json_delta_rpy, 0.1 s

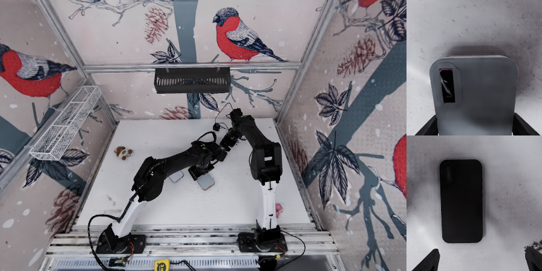R 476 -180 93, 19 33 -92, 86 -50 0, 92. L 322 -36 33, 16 9 -98, 58 -81 2, 75. Camera -127 -60 883, 64 1 -76, -1 -100 -1

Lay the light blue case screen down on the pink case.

{"right": {"grip": 1.00}, "left": {"grip": 0.74}}
